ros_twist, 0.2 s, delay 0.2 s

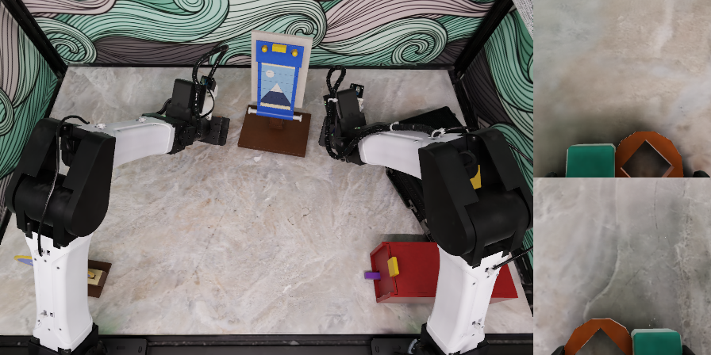R 499 -202 28, 65 -15 -75, -25 -97 -2, 59. L 532 127 14, 64 -18 -75, -26 -97 0, 77. Camera 11 -5 708, 47 -1 -88, 0 -100 1

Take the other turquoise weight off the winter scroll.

right_twist: {linear: {x: -0.002, y: 0.002, z: 0.002}, angular: {x: 0.01, y: 0.00, z: 0.00}}
right_gripper: {position: 0.019}
left_twist: {linear: {x: 0.000, y: 0.000, z: 0.000}, angular: {x: 0.00, y: 0.00, z: 0.00}}
left_gripper: {position: 0.078}
